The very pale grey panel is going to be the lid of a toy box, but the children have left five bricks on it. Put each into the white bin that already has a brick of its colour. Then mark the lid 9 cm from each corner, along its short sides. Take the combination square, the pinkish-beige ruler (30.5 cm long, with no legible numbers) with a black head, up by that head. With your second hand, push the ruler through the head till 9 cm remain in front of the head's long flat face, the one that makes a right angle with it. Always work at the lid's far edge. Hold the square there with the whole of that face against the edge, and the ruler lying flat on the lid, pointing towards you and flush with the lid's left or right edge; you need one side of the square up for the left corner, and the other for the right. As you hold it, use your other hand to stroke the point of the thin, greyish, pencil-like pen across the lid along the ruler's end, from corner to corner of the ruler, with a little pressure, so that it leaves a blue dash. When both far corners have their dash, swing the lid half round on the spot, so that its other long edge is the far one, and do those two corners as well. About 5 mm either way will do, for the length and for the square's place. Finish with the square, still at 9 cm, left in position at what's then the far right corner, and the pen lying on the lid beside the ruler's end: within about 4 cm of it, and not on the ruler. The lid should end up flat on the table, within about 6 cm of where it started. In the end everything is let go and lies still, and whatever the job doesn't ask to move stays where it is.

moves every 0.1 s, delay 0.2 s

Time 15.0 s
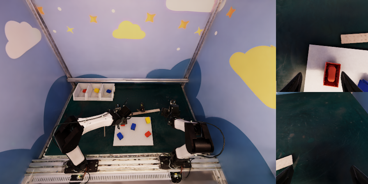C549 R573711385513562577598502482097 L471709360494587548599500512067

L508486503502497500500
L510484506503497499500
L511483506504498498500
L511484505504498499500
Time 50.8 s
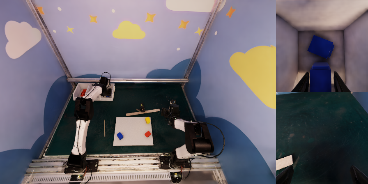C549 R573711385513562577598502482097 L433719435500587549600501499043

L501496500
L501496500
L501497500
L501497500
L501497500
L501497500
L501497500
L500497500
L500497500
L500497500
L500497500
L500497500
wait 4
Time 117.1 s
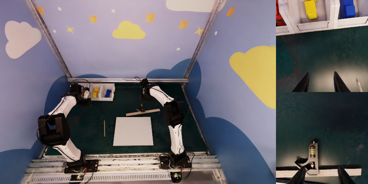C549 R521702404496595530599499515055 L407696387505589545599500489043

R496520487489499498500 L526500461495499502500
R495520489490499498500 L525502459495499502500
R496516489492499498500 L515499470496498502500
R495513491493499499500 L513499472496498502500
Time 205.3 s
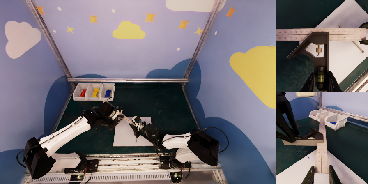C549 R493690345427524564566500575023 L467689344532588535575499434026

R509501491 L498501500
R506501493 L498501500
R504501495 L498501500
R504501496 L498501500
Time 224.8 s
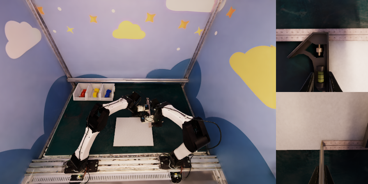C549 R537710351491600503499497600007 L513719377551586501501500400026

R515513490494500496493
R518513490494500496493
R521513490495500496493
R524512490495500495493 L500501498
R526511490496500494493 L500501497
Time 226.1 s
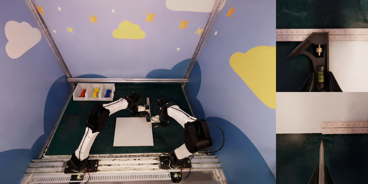C549 R547711351491600502500498600007 L513719377551586502502501400026

R507491491498499501493 L499501498
R505491491 L500501497
R503493493 L500501497
R500496494498499502493 L500501497
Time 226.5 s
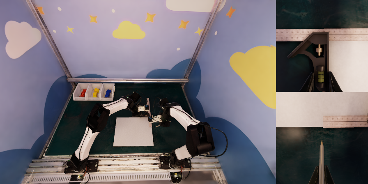C549 R550708350491600503500496600007 L513719377551586502502501400026

R499500494497499502493
R499501494497499501493
R498501494497499501493
R498501494497499501493
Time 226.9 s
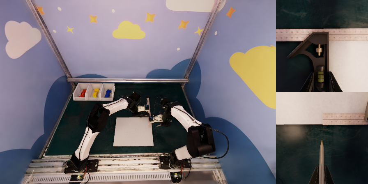C549 R551706350491599504499496600007 L513719377551586501502500400026

R498501495
R498501496
R499501498
hold
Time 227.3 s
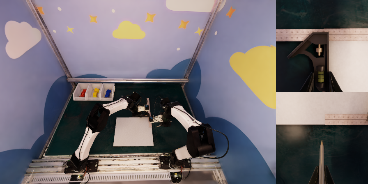C549 R551706349490599502498497600007 L513719377551586501502500400026

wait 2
R489501500
R479501501
R481501501
R481501503
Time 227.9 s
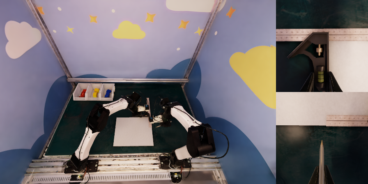C549 R549706349490599502497498600007 L513719377551586501502500400026

R483501504500504500493
R481501504500504500493
R485501504500504500493
R488503505500504500493
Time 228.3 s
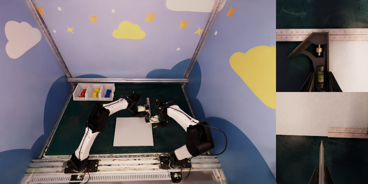C549 R543706348490599500495499600007 L513719377551586501502500400026

R490504506500504500493
R489505506501503500493
R489504506501503500493
R489504506501503500493
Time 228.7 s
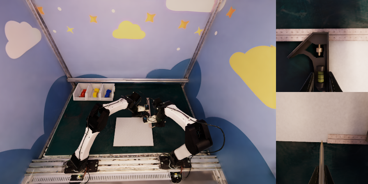C549 R539707348490599499496500600007 L513719377551586501502500400026

R489504506501503500493
R492503506501503500493
R495502505502503500493
R497501505502502500493
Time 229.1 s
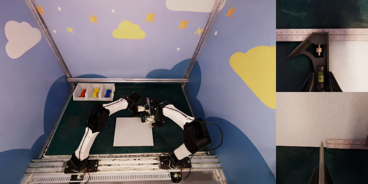C549 R537708348490599499497501600007 L513719377551586501502500400026

R497501505
R498501504
R498501504
R498501504
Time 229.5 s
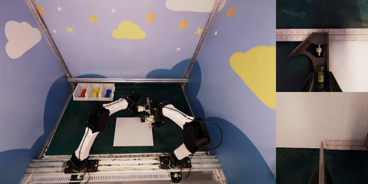C549 R536708349490599500497500600007 L513719377551586501502500400026

R499501503
R500501502
R501500502
hold
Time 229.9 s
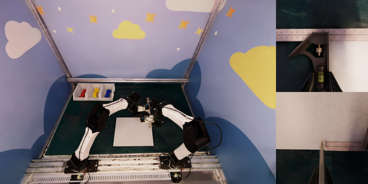C549 R536708349489599500498499600007 L513719377551586501502500400026

hold
hold
hold
hold
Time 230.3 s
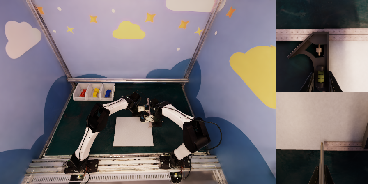C549 R536708350490599501498499600007 L513719376551586501501500400026

R500503500
R500506501
R500508501499501500493
R500510501
R502510498
R505510495497501498493
R507510492496501497493
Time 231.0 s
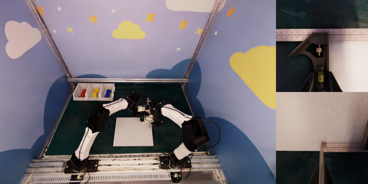C549 R535710351490599501499498600007 L513719376551586501501500400026

R508511491496501496493
R509511490496501496493
R511512489495501495493
R510512488495501495493
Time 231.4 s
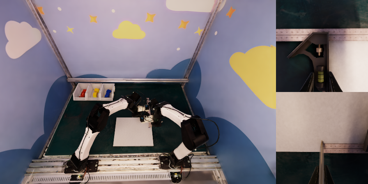C549 R535711351491600501499499600007 L513719376551586501501500400026

R510511488495500496493
R514511488495500496493
R517511489495501496493
R520511488495500496493
R523511488495500496493
R526510489496499495493
R528510489497499494493
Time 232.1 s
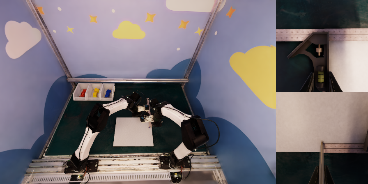C549 R536711351489599500499500600007 L513719376551586501501500400026

R530509489497499492493
R533508489497500491493
R535509489496500490493
R537509488496500489493
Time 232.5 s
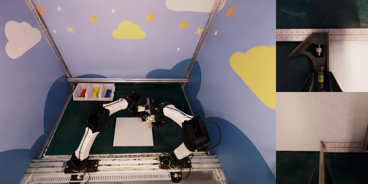C549 R537711351484599501499499600007 L513719376551586501501500400026

R537509487496500489493
R533508486496499490493
R528504484496498492493
R523500484496498494493
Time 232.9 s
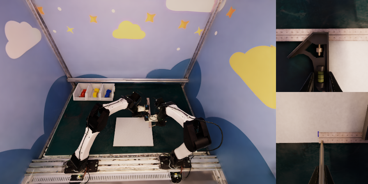C549 R543711352486599502501498600007 L513719377551586501501501400026

R517494486498498497493
R510488490500498500493
R508485491501498502493
R507485492
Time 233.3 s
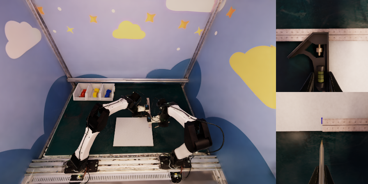C549 R549710350491600501501499600007 L513719376551586501501500400026

R505488494
R502491495
R501495494
R500496494
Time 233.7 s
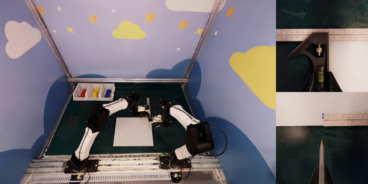C549 R550708350491600501500499600007 L513719376551586501501500400026

R500496495
R500496496
R500498497
R499500498
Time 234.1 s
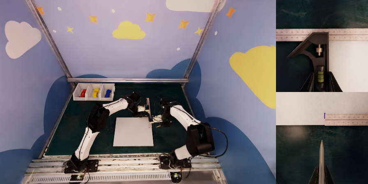C549 R550707349490600501499499600007 L513719376551586501501500400026

hold
hold
hold
hold
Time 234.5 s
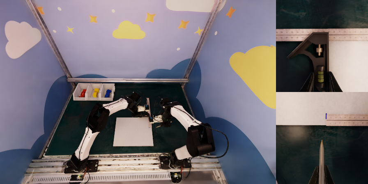C549 R550706348490599501499499600007 L513719376551586501501500400026

R490501500
R479501501
R481501501
R479501503501502500493
R481501505501503500493
R480501506501503499493
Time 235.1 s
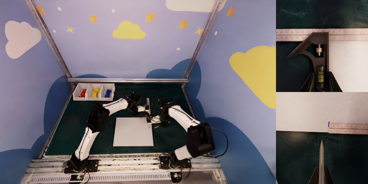C549 R546706347489599500496500600007 L513719376551586501501500400026

R484501507501503499493
R487503507501504499493
R490504507501504499493
R490505507501503499493
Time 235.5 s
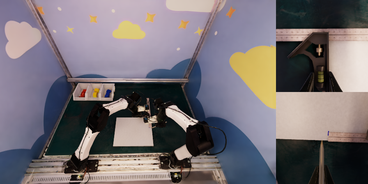C549 R540706347489599500496500600007 L513719376551586501501500400026

R490505508501503499493
R489505508501502499493
R489505508501502499493
R492504507502502499493
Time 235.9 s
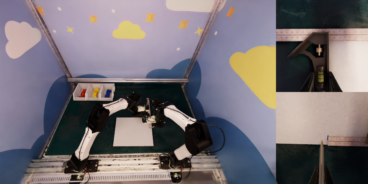C549 R538707347489599499497500600007 L513719376551586501501500400026

R495503507502503499493
R497502506502503499493
R498502506501502498493
R499502505
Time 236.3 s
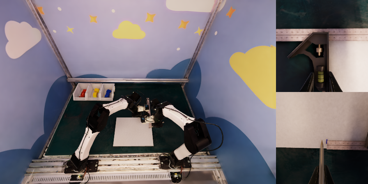C549 R536708348489599500498500600007 L513719376551586501501500400026

R499502505
R499502504
R500501504
R500501503
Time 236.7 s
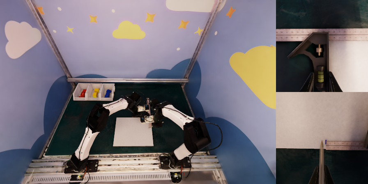C549 R536708348490599500498500600007 L513719376551586501501500400026

hold
hold
hold
hold
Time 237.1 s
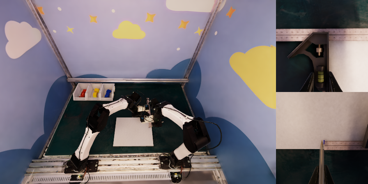C549 R536708349491600501499499600007 L513719376551586501501500400026

R500503500
R500505500500500501493
R501508500
R502510499
R504512496498500499493
R506513493497500498493
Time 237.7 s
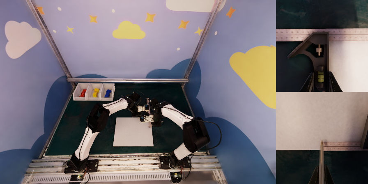C549 R535709350490599502499497600007 L513719376551586501501500400026

R507512492496500497493
R509512491496500496493
R510511490496500496493
R511512489495500495493
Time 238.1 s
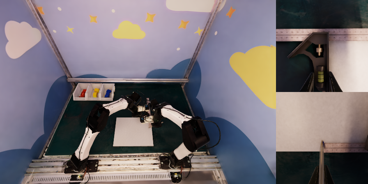C549 R536711350491600501499499600007 L513719376551586501501500400026

R511512489495500495493
R510512488495500495493
R514512489495500495493
R518512489495500495493
R522512488495500495493
R525512489495500495493
R528511489496499494493
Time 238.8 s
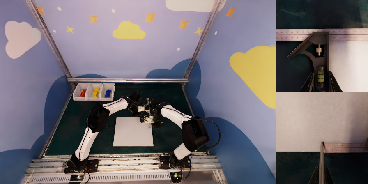C549 R536711350490599501500499600007 L513719376551586501501500400026

R530511490496499493493
R530510489496499492493
R530510488496499492493
R531510488496499492493
